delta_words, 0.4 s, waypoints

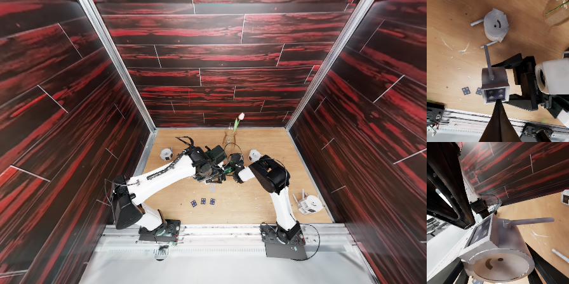R -36 681 299, -92 1 -39, -35 41 84, 72. L -34 617 286, 4 96 27, 93 -13 34, 0. Camera 795, 0 78 63, 100 1 0

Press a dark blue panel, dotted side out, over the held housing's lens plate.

R right 0 tipaway 0 close 41 L down 3 tipaway 0
